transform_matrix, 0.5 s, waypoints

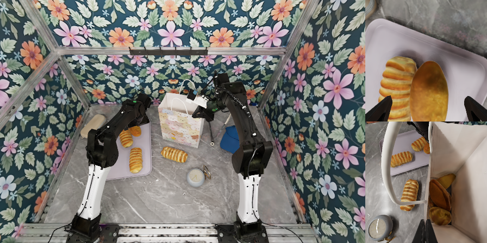R 434 -115 267, 12 68 -72, 98 -20 -2, 2. L 533 218 75, 32 36 -88, 52 -84 -16, 94. Camera -105 -61 893, 63 0 -78, 0 -100 0
right matrix: 0.156 0.980 0.121 0.434 0.702 -0.197 0.685 -0.115 0.695 -0.022 -0.718 0.267; gripper: 0.002
left matrix: 0.796 0.515 0.318 0.533 0.401 -0.842 0.359 0.218 0.453 -0.158 -0.877 0.075; gripper: 0.094

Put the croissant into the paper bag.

right matrix: 0.156 0.980 0.121 0.434 0.702 -0.197 0.685 -0.116 0.695 -0.022 -0.719 0.267; gripper: 0.000
left matrix: 0.823 0.490 0.287 0.534 0.384 -0.853 0.354 0.219 0.418 -0.181 -0.890 0.050
